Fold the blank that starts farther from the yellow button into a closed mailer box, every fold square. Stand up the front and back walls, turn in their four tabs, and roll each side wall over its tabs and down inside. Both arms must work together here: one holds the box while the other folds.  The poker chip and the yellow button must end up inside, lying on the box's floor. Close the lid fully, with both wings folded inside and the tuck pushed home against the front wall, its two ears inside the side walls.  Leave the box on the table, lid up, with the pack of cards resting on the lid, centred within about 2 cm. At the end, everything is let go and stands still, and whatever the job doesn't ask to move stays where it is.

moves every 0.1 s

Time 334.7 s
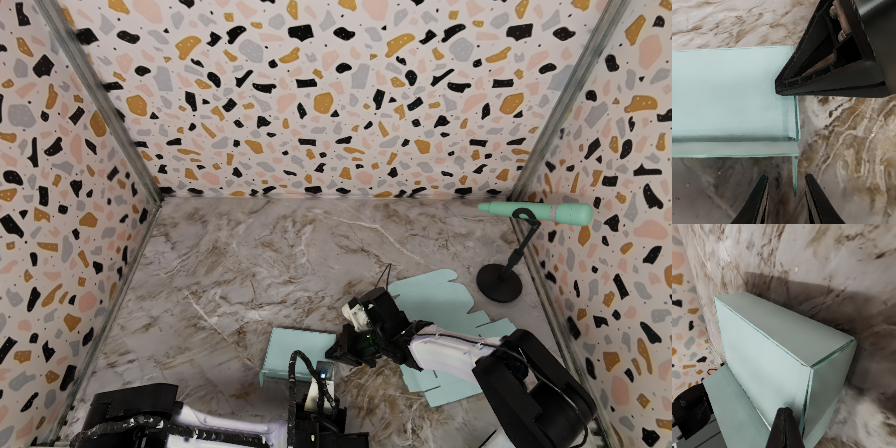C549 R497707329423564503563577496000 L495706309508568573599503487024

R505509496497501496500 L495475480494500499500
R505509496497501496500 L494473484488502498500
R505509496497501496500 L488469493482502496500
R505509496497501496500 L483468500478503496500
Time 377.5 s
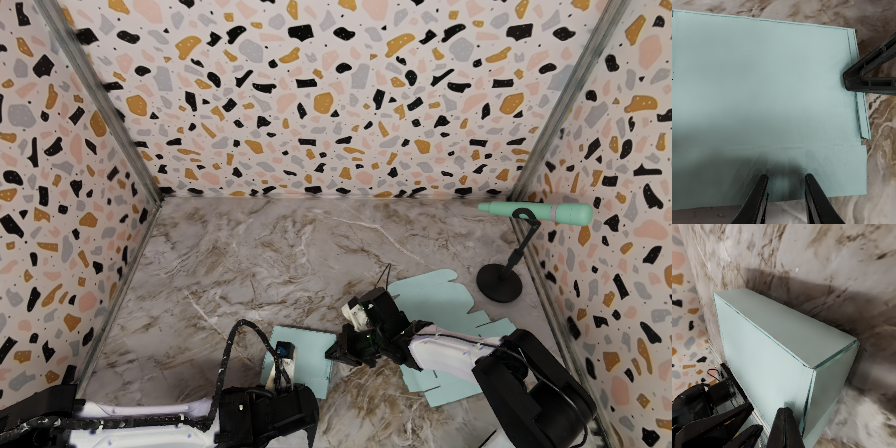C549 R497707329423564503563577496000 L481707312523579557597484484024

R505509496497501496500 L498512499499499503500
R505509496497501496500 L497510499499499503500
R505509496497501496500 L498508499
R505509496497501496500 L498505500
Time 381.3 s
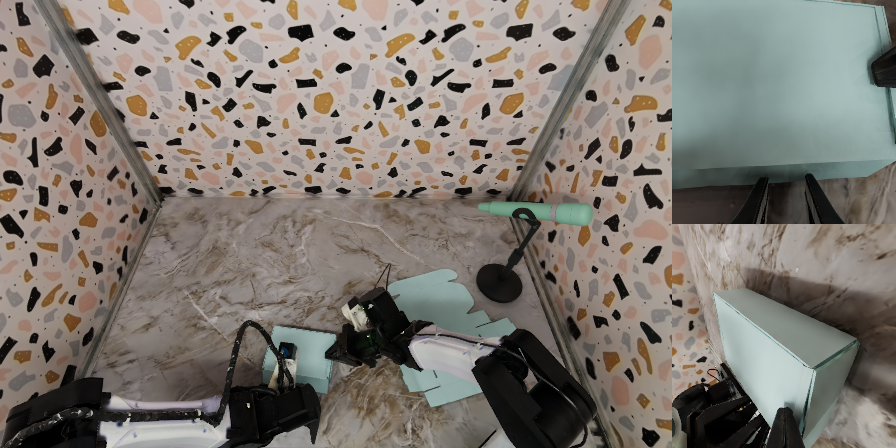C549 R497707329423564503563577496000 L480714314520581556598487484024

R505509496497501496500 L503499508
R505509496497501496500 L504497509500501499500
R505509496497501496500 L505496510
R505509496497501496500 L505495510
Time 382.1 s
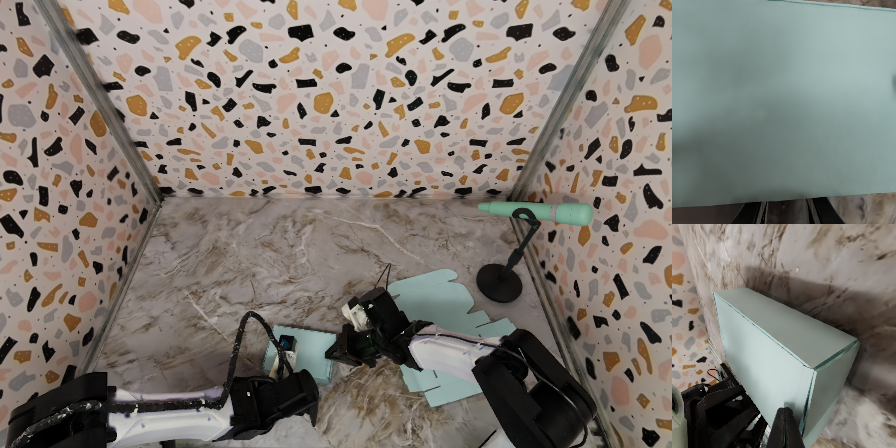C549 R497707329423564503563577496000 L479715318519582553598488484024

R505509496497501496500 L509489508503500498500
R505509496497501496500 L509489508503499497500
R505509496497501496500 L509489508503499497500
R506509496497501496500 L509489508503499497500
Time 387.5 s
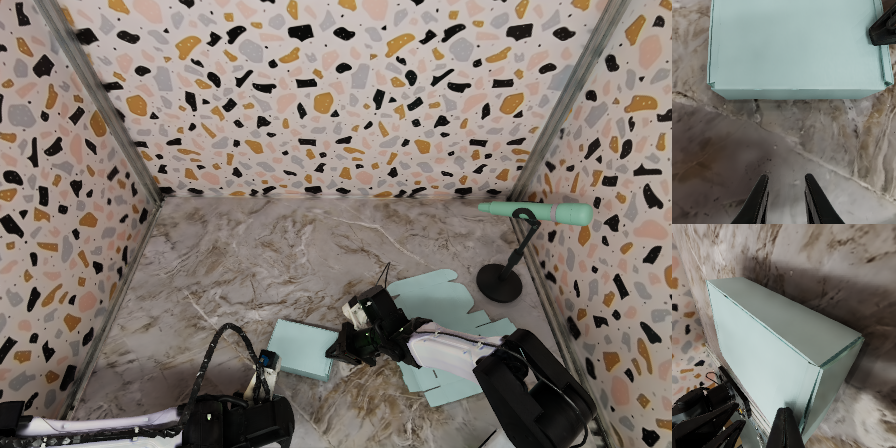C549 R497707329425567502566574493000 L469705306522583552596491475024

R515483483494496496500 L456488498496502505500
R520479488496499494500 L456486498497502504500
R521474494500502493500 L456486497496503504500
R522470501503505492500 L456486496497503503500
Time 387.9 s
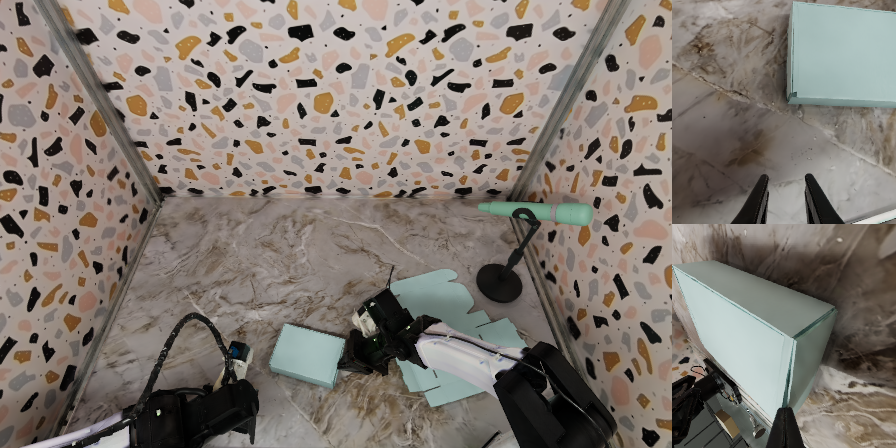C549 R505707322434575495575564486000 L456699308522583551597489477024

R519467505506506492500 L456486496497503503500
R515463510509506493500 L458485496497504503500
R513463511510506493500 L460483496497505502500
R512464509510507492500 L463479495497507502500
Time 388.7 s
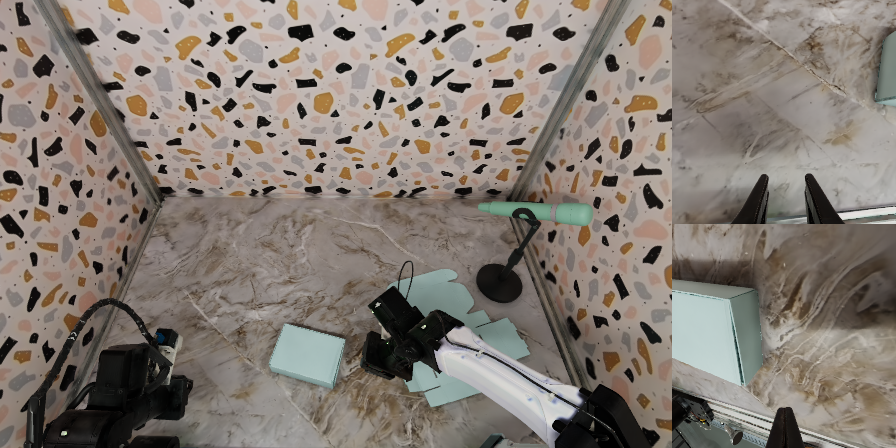C549 R519699318462592505590538477000 L427691309512587548599492489024

R503469490510503490500 L516490499503519499500
R499470483509495493500 L511489502504511498500
R496476475507490495500 L507488504504507498500
R493480469506487496500 L505488505504504498500
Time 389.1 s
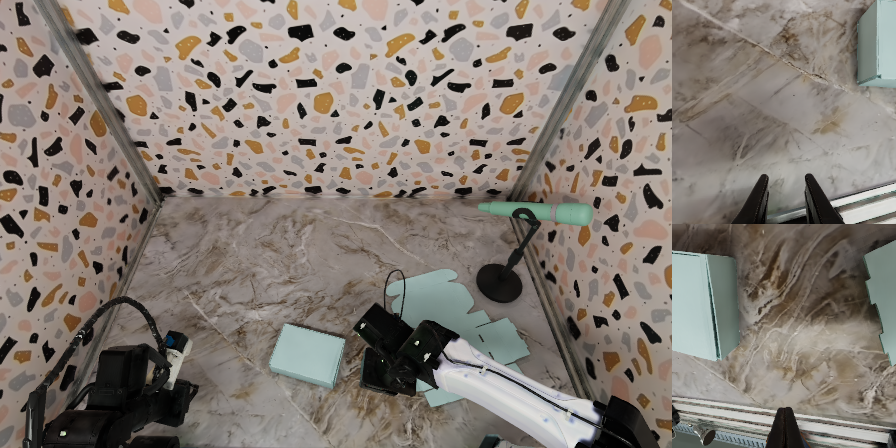C549 R521697308478597505596523486000 L430691307519587546597491477024

R490483466505487498500 L504490505504502499500
R488485465505488499500 L501494504
R487486472504491502500 L500497503
R487488471503492502500 L499497503
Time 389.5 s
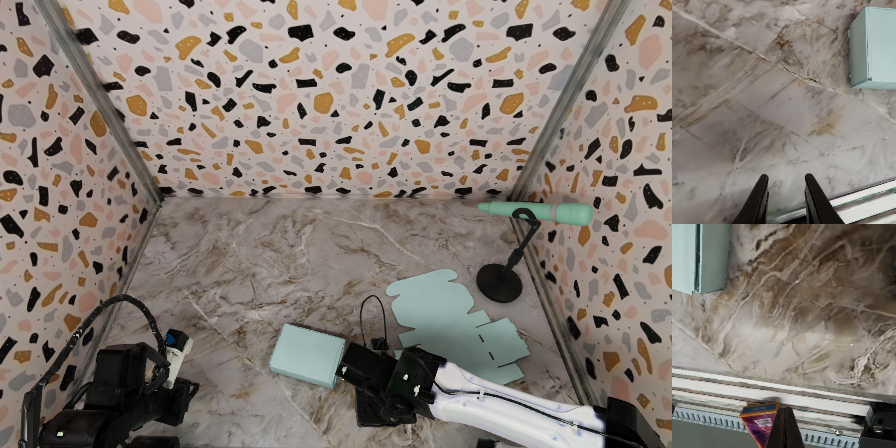C549 R521697295487599503599513503000 L430689308520586547596491475024

R487489469502491502500 L500497503
R486490468502491502500 L500498503
R486491466501490502500 L499498502
R485493465500491501500 L499499502
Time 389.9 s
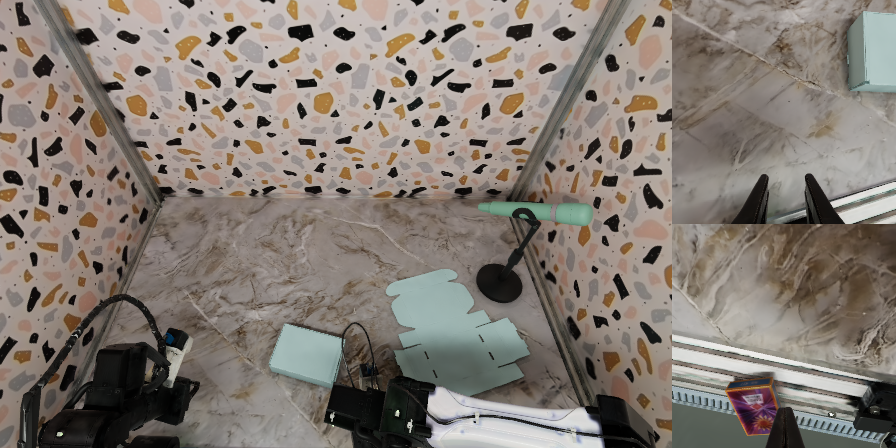C549 R520698283494600501598506518000 L430689308520585548597490476024

R484493465500491501500
R483492467499492502500
R482490471499493504500
R482489474498495504500
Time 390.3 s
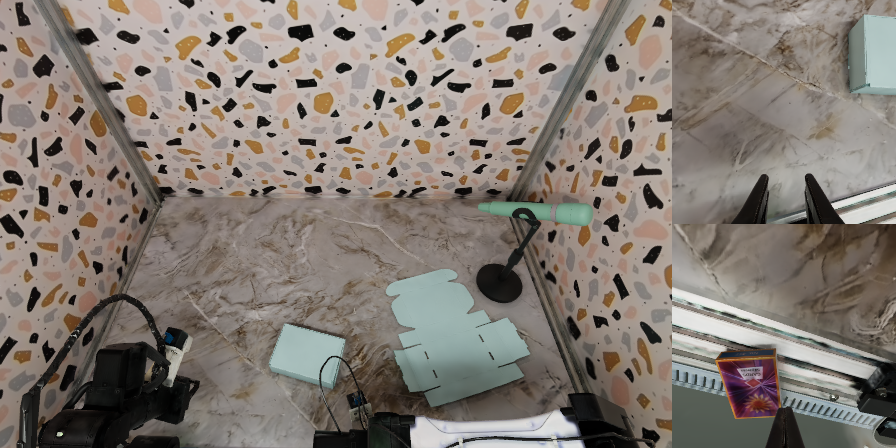C549 R519700272501600500595499531000 L430689309520585548597491477024

R483489478498496505500
R483489481498497505500
R484488484498498506500
R484488486498498506500
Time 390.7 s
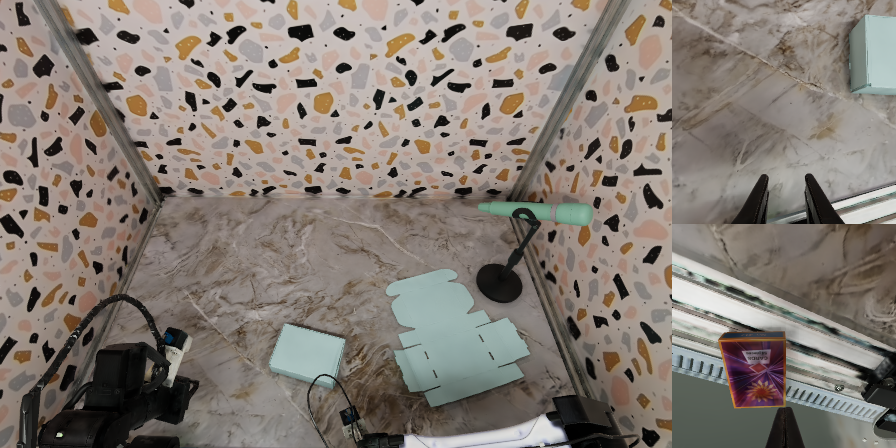C549 R519700267505600500593496537000 L430689309520585549597491477024

R483488487498498507500
R483489487497498507500
R483489487497498507500
R483489487497498507500
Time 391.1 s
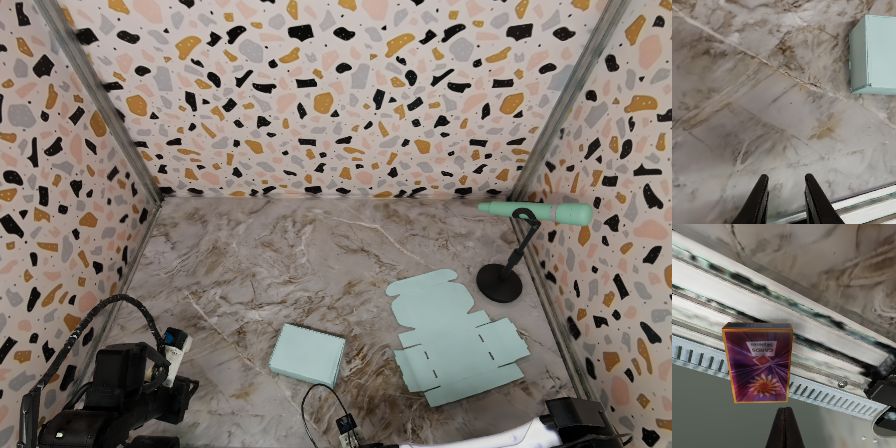C549 R518701264506600501591494540000 L430689309520585549597491477024

R483488488497498507500
R483488491497499507500
R484488493497501508500
R485488494497501508500
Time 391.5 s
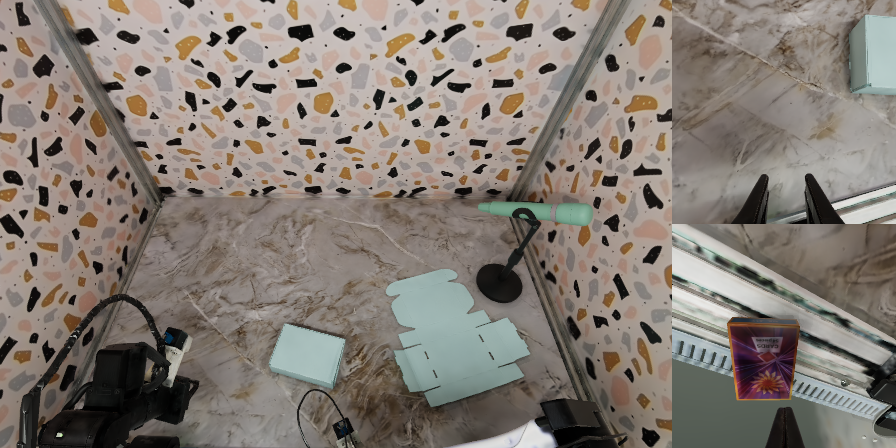C549 R518701263506600501591494542000 L430689309520585549597491477024

R485488494497501508500
R485488494497501508500
R487489494497501507500
R490492495497501506500
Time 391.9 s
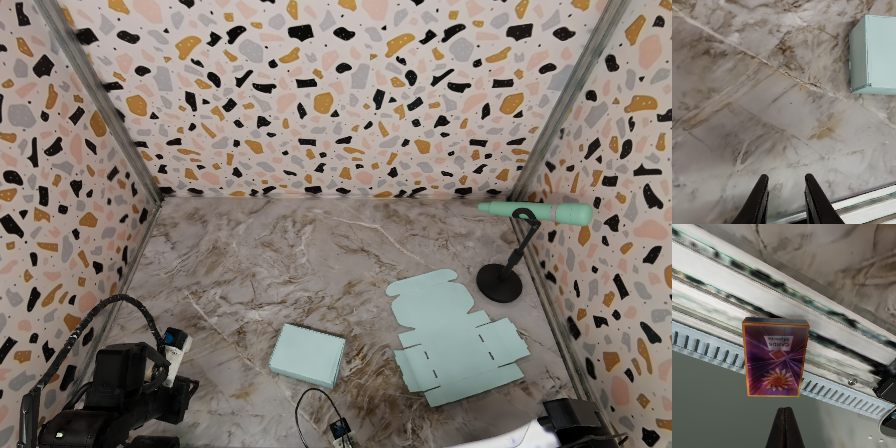C549 R515699263503600500591498541000 L430689309520585549597491477024

R494494496498500504500
R496497497
R498498498
hold
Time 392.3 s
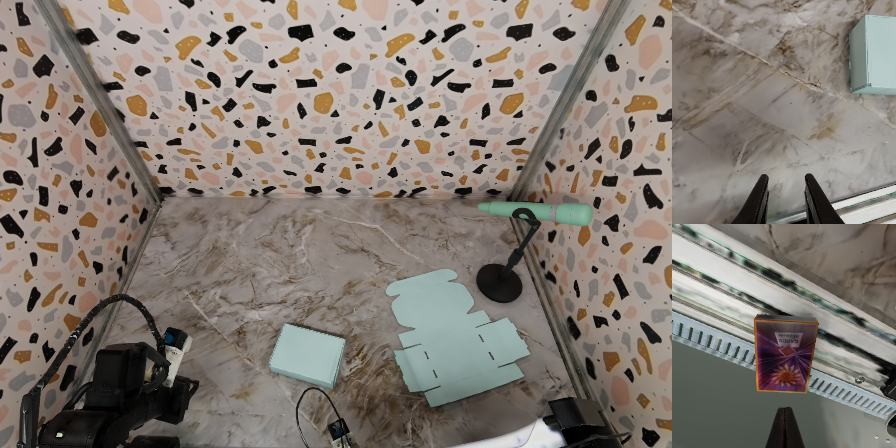C549 R514698262500600499591501541000 L430689309520585549597491477024

hold
hold
R493509500499503503540
R485518499499506506540
R489528501499506504540
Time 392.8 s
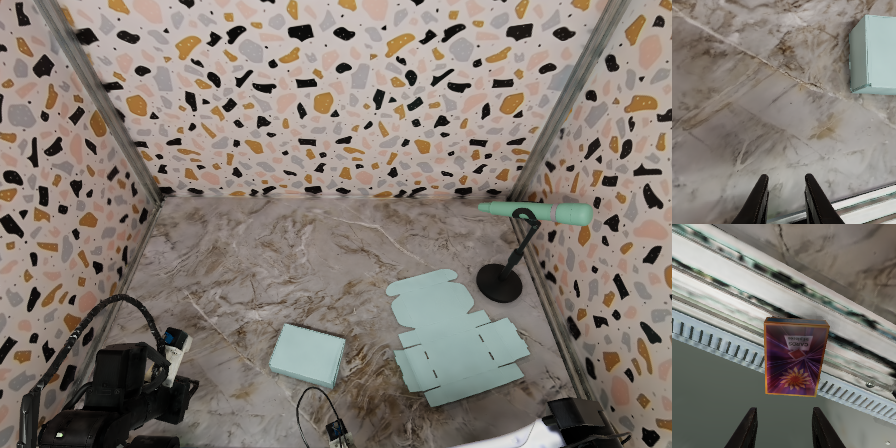C549 R511699261495600498592505539042 L430689309520585549597491477024

R496534502500504501540
R500533503500503498536
R501529503501502497517
R501525503
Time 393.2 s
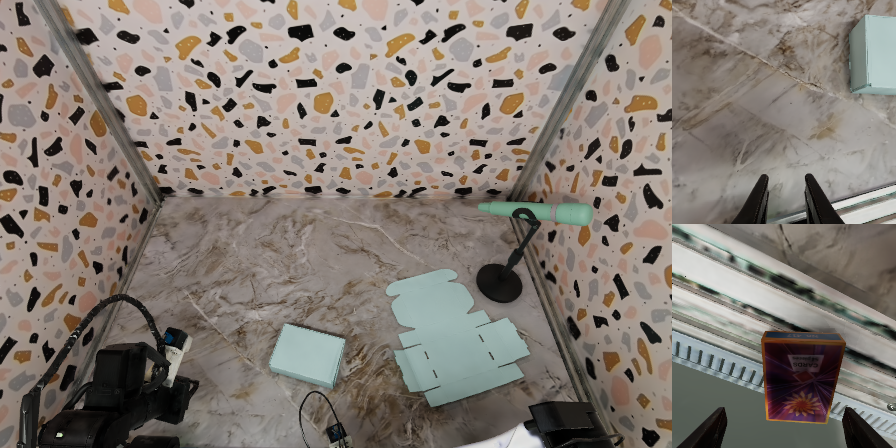C549 R511707261495600498593505537081 L430689309520585549597491477024

R503522503
R505521503
R505518503
R507516503501500496500
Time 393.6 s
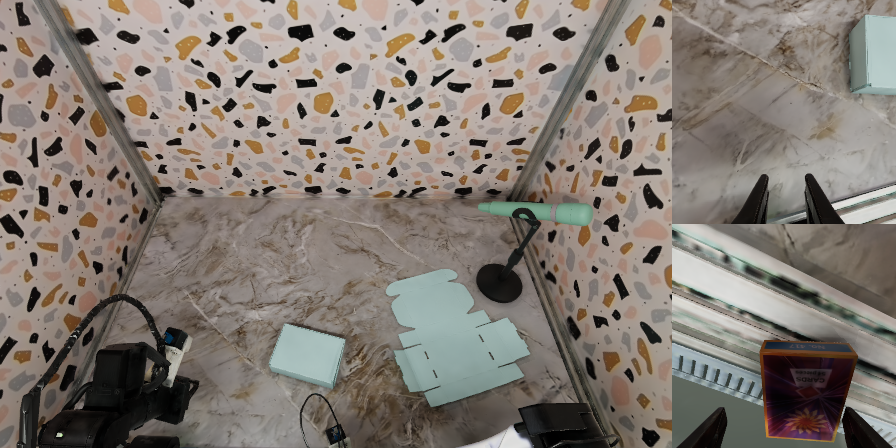C549 R510710261494600498593506537081 L430689309520585549597491477024

R510516504501500495500
R513516505501500494500
R513515505502500493500
R511513504501500494500
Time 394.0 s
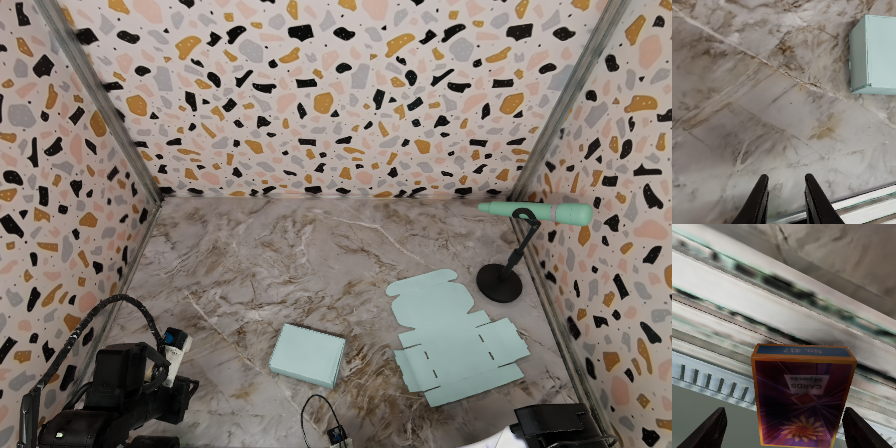C549 R511712261496600498593505537081 L430689309520585549597491477024

R509511504501501495500
R509510504501501496500
R509510504501500496500
R509510504501500496500
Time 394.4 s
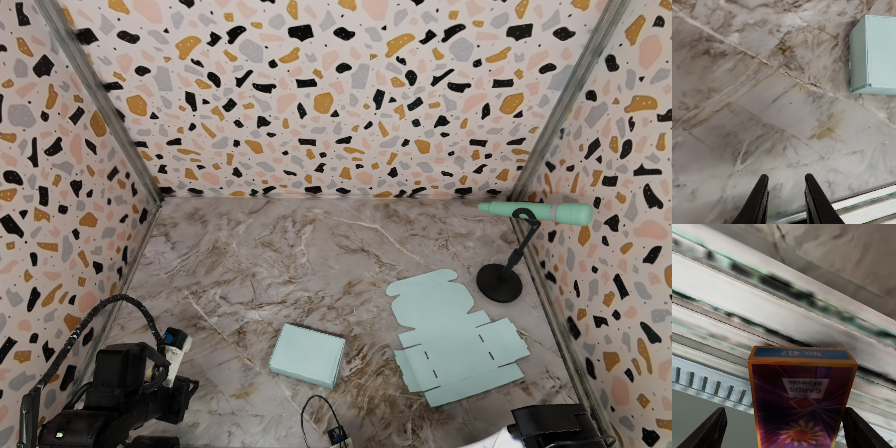C549 R511713261496600498593504537081 L430689309520585549597491477024

R507508503501500496500
R504505503
R502502502
hold
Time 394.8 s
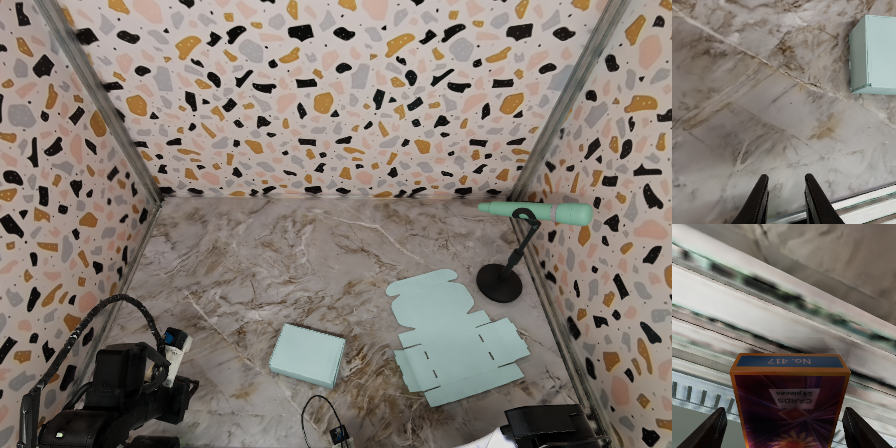C549 R513715262499600498593501536081 L430689309520585549597491477024

hold
hold
R501500500500500500469
R501500500500500500469
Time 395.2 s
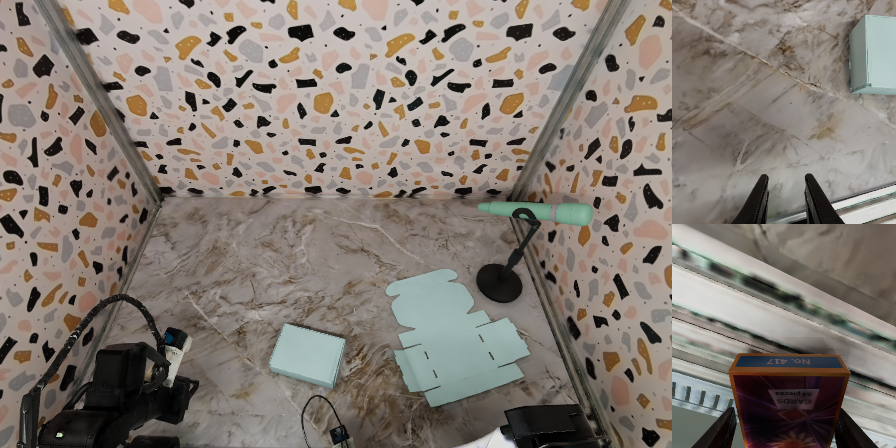C549 R513715262499600498593501537064 L430689309520585549597491477024

R501500500500500500483
R500500500500500500492
R500500500500500500492
R500500500500500500491
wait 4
R510486502501504495490
R519472504502508491490
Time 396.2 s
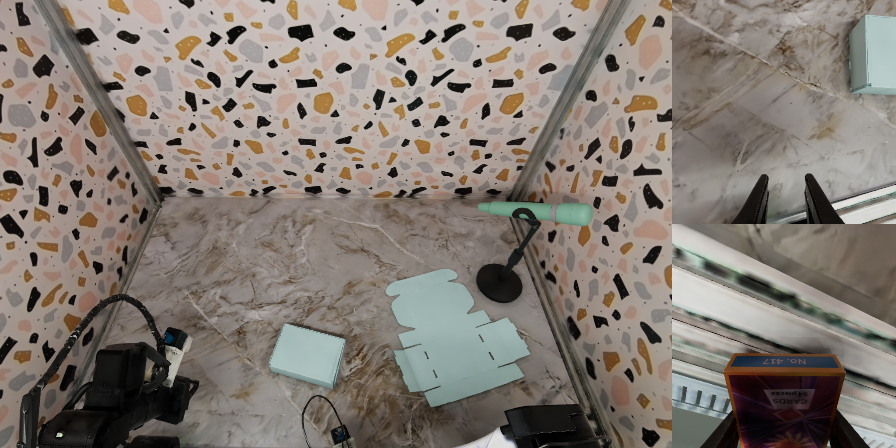C549 R515714262502600499593498536060 L430689309520585549597491477024

R513454507502511493490
R500441509501512499490
R487448517500511504490
R483461525500509504490
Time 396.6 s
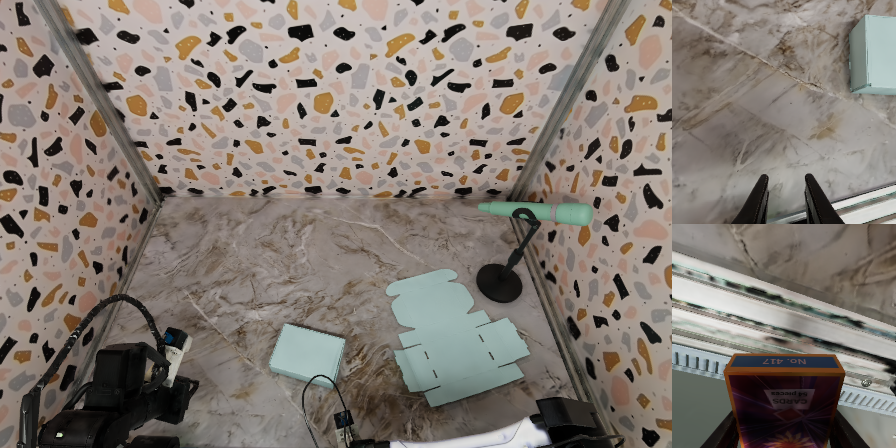C549 R512700266501600499597499525060 L430689309520585549597491477024

R487476524500507502490
R485485527501505501490
R482491531501505501490
R479494536501506502490
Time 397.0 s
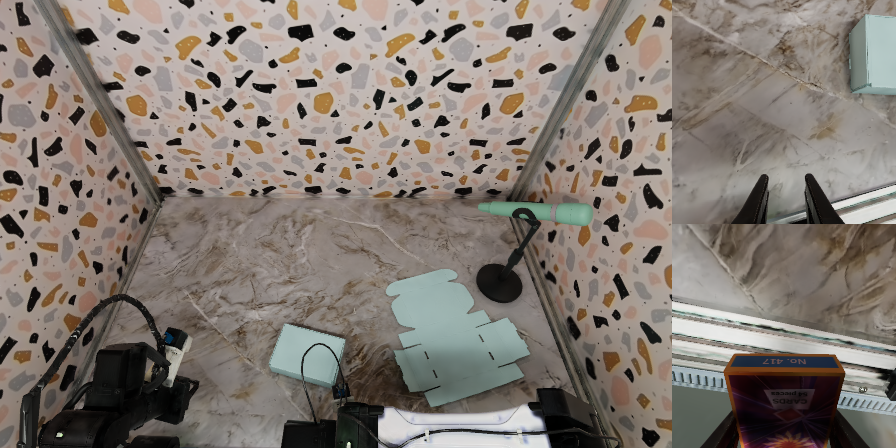C549 R509696276501600499599499516060 L430689309520585549597491477024

R478495539501506502490
R477495540501506502490
R476496541501506502490
R482496528501504502490
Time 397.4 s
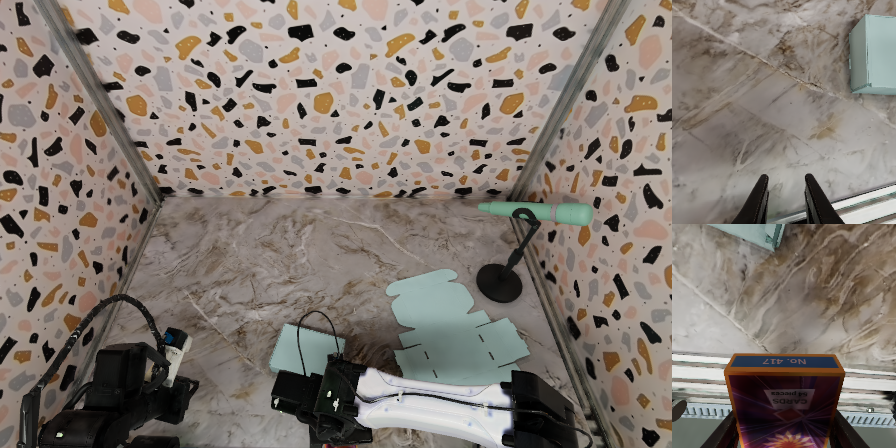C549 R504697290501600498600499506060 L430689309520585549597491477024

R483496528501504502490
R481496531501505502490
R477496540501507502490
R477498543501509502490
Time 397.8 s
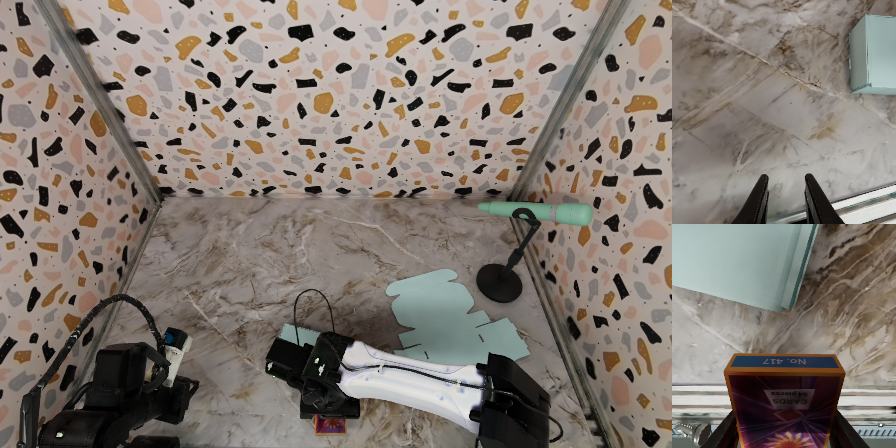C549 R499698301501600498600499498060 L430689309520585549597491477024

R479498542501508501490
R480498537501508501490
R480499538501508501490
R481501538501509501490
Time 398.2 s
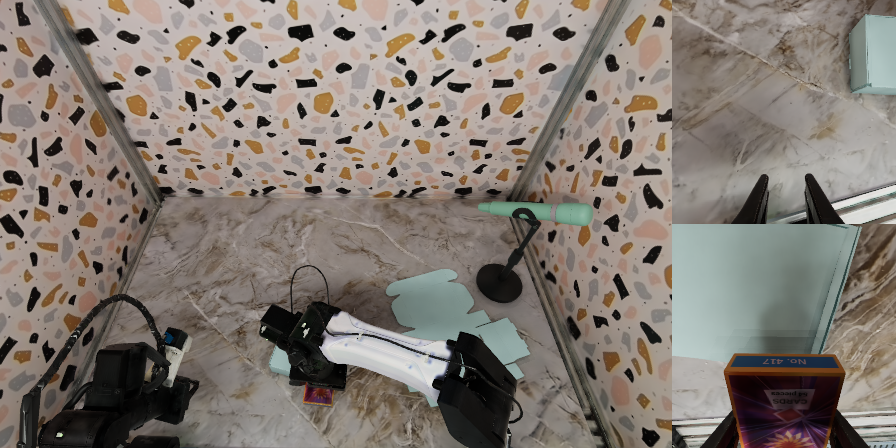C549 R494699314501600498599499488060 L430689309520585549597491477024

R484501534501508501490
R485502531501508501490
R487502526501508501490
R487501524501508501490
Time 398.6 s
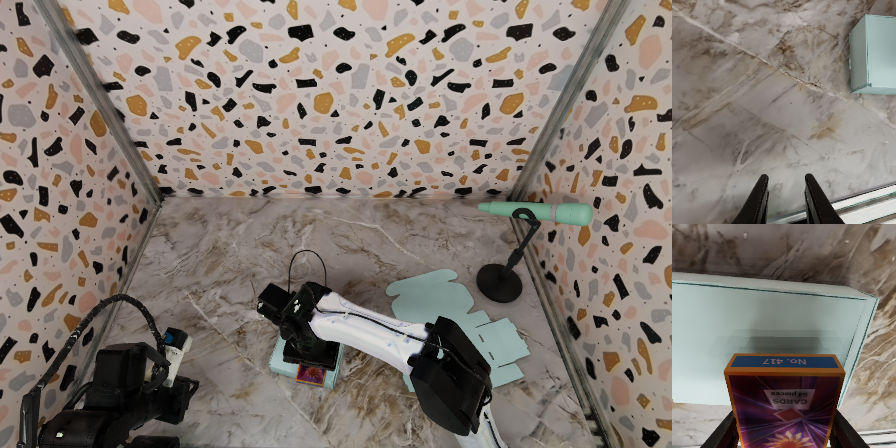C549 R490702324500600498598500480060 L430689309520585549597491477024

R490500518501507501490
R490501515502505501490
R491501511502504501490
R490502511502503502490
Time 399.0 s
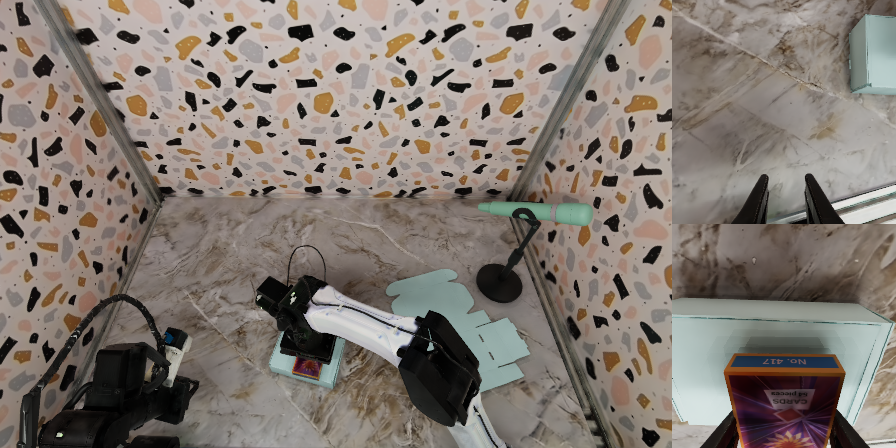C549 R488704327500600498597499477060 L430689309520585549597491477024

R491501512502503502490
R490501513503503503490
R490499511503502503490
R492500508502502502490
